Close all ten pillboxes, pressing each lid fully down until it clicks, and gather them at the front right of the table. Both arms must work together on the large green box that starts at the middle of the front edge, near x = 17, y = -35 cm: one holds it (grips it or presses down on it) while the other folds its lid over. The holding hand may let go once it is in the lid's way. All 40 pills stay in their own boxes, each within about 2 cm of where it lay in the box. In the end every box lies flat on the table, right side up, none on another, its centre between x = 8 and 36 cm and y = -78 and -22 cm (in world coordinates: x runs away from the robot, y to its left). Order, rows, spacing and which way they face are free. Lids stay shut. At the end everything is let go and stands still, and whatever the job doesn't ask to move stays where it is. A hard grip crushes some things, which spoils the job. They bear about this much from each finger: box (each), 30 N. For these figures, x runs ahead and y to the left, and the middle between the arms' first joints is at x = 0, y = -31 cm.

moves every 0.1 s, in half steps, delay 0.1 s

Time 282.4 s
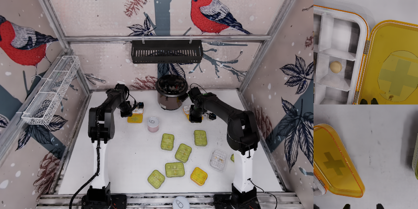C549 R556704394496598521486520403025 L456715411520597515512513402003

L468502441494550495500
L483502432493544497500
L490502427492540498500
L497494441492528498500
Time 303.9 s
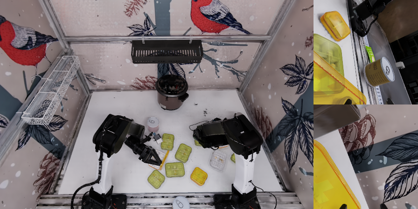C549 R609696361595516528525409467031 L507696323581517444482416449032

R501504498
R501504498
R501504498
R501504498
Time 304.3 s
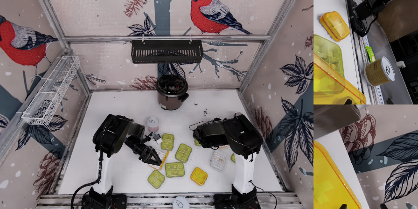C549 R609696361595516528525409467031 L507696323581517444481416448032

R501504498
hold
hold
hold
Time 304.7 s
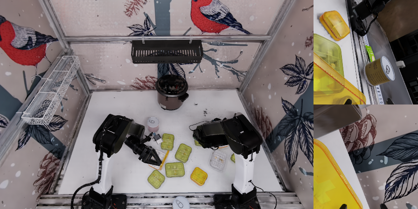C549 R609696361595516528525409467031 L507696323581517443482416449032

hold
R498502499493498506528 L501502498501488507528
R496502500490496513528 L501504498502478514528
R496502500486496520516 L500500500504470520515
R492496503488496525500 L508494517511464518500
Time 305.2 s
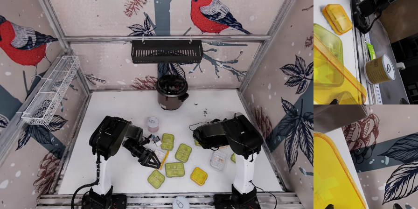C549 R609697360594519528527408473059 L505697319583522448491414450059

R492498512483496536500 L516500532511472527500
R493506514476496542500 L520506538510478536500
R493508519473494549500 L527506541509484542500
R494510522469494552500 L524506533509486546500
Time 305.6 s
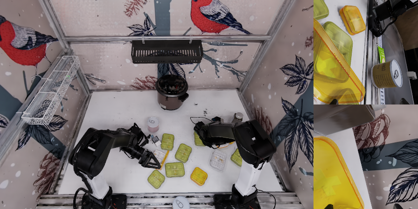C549 R608696362589536528541411481059 L506697321582537457511415448059

R491512524470490554500 L521502534512486545500
R485510528472488555500 L520500533515486544500
R483510527474486556500 L518506533515484544500
R480510528476486557500 L514508531514484546500
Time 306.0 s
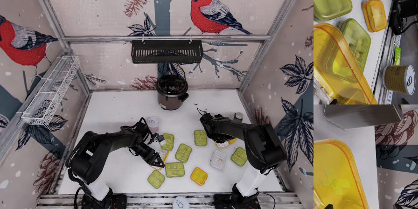C549 R609698364578559521561420496059 L508699323572557461533422446059

R480512528477484558500 L512506530516482547500
R479510526479484559500 L512504532516482545500
R478508523479482559500 L510506531516480545500
R476506524481480560500 L507506532517478543500
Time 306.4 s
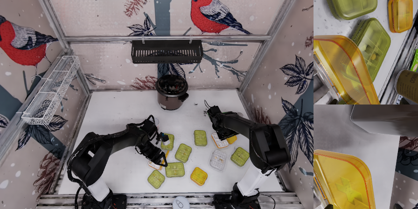C549 R609701367561578515578438509059 L510701325557575467553435445059

R474506519481480560500 L504508533516476545500
R474508512480478561500 L500508533516476545500
R465510504482478553500 L496506531518476546500
R454512499485478546500 L492502527519474544500
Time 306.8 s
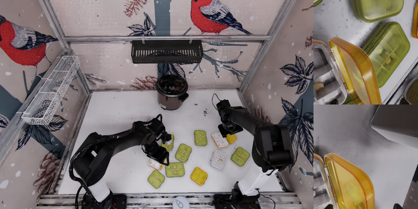C549 R608702368540591510589459518059 L510702328540588475570453446059

R430508489490480531500 L488504525517474539500
R413500484496482522500 L488508525515472534500
R401500480496488527500 L475506535510476520500
R399502475494496537500 L464502539508478511500
